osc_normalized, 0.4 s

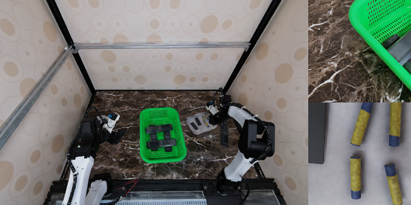R 379 -340 79, 27 8 -96, 35 -94 2, 22. L 247 244 225, 69 -45 -57, -55 -83 -1, 74. Camera -129 65 881, 65 -1 -76, -1 -100 1

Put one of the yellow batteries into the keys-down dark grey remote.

[0.003, 0.007, -0.205, 0.002, 0.032, 0.019, 0.55, 0.000, 0.000, 0.000, 0.000, 0.000, 0.000, -0.59]
